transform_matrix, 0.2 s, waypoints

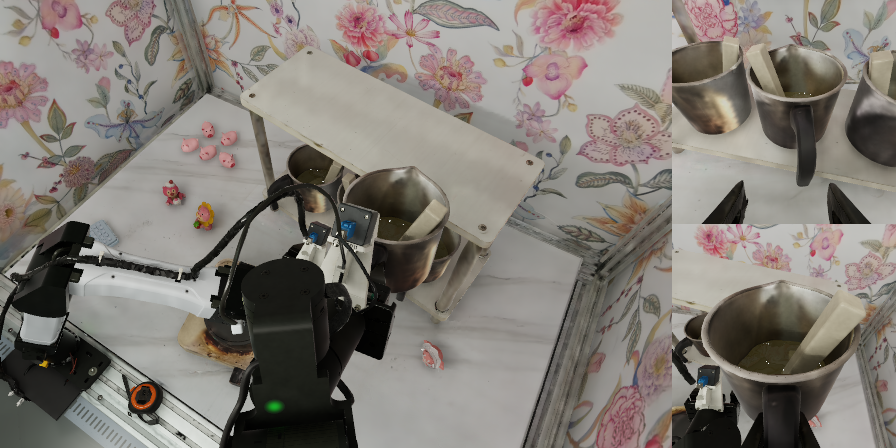R 260 -220 453, 90 8 -43, 12 -99 8, 18. L 385 -84 173, 93 7 -37, 6 -100 -2, 54. Camera 51 -301 880, 47 28 -84, 51 -86 0
right matrix: 0.415 0.122 0.901 0.260 0.121 -0.990 0.079 -0.220 0.902 0.076 -0.426 0.453; gripper: 0.018
left matrix: 0.370 0.064 0.927 0.385 0.002 -0.998 0.068 -0.084 0.929 -0.024 -0.370 0.173; gripper: 0.054

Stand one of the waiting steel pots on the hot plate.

right matrix: 0.315 0.064 0.947 0.259 0.039 -0.998 0.054 -0.231 0.948 0.020 -0.316 0.487; gripper: 0.000
left matrix: 0.352 0.115 0.929 0.389 0.018 -0.993 0.116 -0.089 0.936 -0.024 -0.352 0.171
